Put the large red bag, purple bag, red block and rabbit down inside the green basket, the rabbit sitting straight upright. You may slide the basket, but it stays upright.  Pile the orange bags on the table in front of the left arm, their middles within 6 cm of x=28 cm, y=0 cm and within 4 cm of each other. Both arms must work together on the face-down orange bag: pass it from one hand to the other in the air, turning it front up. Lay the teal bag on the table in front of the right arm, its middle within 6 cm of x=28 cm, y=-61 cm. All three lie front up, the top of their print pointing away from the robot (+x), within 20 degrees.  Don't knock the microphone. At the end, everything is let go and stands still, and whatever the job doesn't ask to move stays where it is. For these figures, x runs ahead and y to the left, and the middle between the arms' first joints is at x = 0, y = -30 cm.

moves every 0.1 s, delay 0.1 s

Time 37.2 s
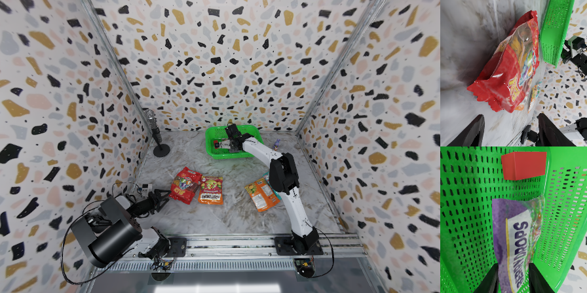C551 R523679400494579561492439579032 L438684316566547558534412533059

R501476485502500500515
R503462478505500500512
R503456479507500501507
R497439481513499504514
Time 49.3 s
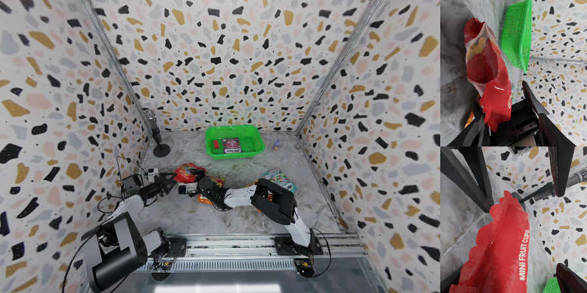C551 R461675339426526563521420557085 L447667333571527565518404520059

R502514504
R502513504
R501508503
R500501501501500501460
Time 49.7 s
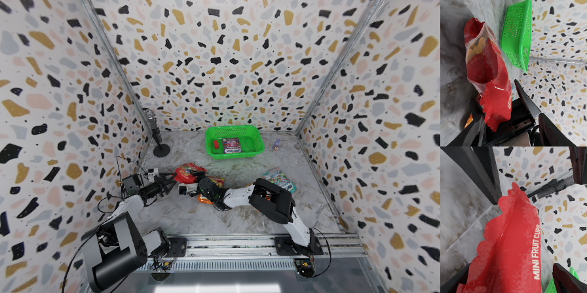C551 R461679340428528563519420557081 L447667333571527565518404520059

R499497500501500502460
R499497500500500501460
R499500498500499500460
R499500498500499500461
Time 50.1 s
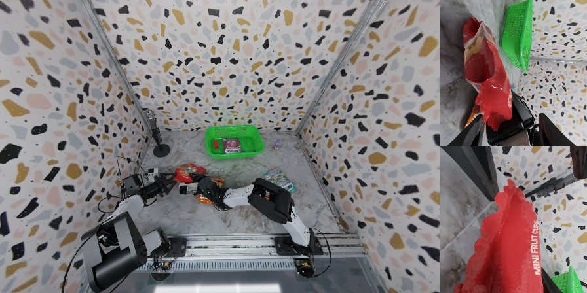C551 R461679341428527564520420556039 L447667333571527565518404520059

R499499498500500500462
R499499498500500500462
R499499498
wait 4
R501489500501502499490 L493498492
R501479500501504497490 L486496485
R502465502503507494490 L482491481502504503500
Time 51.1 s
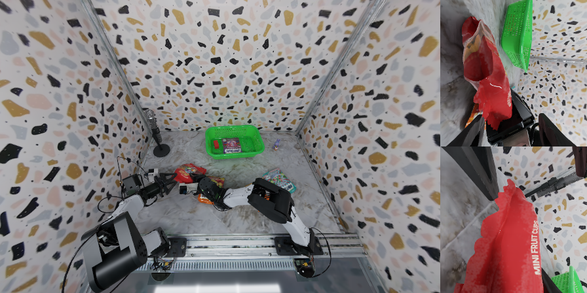C551 R461679340428527564519420556039 L446667332571527565518404520059

R504451504504511493490 L483488480503507507500
R506446505505511494490 L492491480502509507500
R511437512506512496490 L500492478501511508500
R514426519508512499490 L503491478501512509500
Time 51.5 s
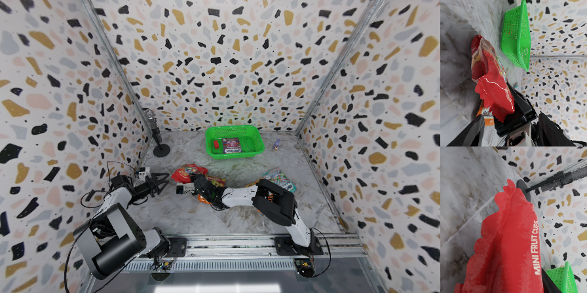C551 R462677340436537567512419557039 L439662330571528564526404513059

R510428518509510503490 L503494483499509507500
R509419519511510505490 L500495483499509509500
R506427516510508507490 L502500485497506506500
R511425522511509506490 L501498486497507508500
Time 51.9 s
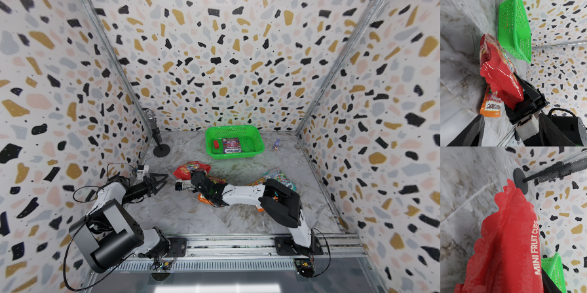C551 R465671342444542571508417555039 L438658327574532559536407504059

R510431520510507507490 L503501488496506506500
R515424526511509506490 L503498488497508508500
R512427522511508508490 L503500490497506506500
R509431518511507509490 L502501491496504504500
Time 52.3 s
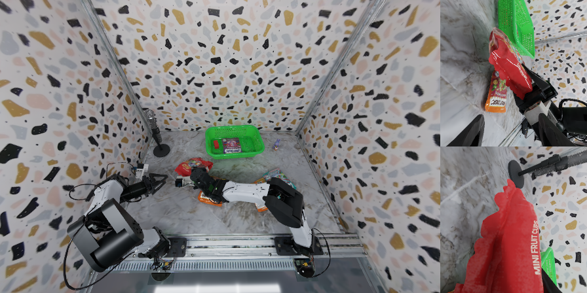C551 R467667345448544574505416554039 L438657326575535556542409501059

R511426520511508508490 L503500490497505505500
R509430517510507509490 L503500491496505504500
R517426526511509507490 L505500492498508508500
R516430524511508508490 L505501492497506506500
